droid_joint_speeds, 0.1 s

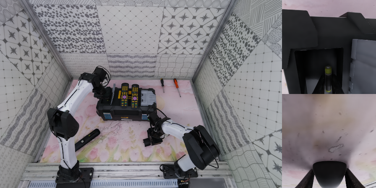R joints 30 88 41 -39 -15 105, 183 -148 15, -8 26 -96, -96 -27 1, 50. L joints -19 120 120 -75 6 -16, 430 142 177, 19 -20 -96, -6 -98 19, 9. Camera -86 -51 896, 60 -4 -80, -3 -100 2

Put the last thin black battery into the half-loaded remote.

[-0.01, 0.00, -0.01, 0.01, 0.00, -0.01, 0.68, 0.00, 0.00, 0.00, 0.00, 0.00, 0.00, 1.00]
